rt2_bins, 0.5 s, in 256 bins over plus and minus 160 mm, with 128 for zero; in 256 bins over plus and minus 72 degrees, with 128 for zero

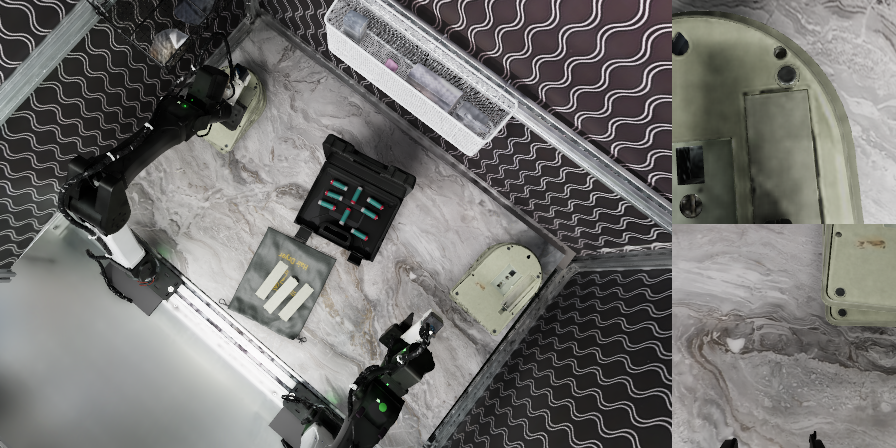R 344 -315 152, 71 0 -71, 1 -100 0, 30. L 486 382 88, 50 11 -86, 9 -99 -7, 0. Camera 309 -103 1096, 10 8 -99, 64 -77 0

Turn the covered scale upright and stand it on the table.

0 128 128 128 128 128 128 176 66 129 150 186 137 74 214
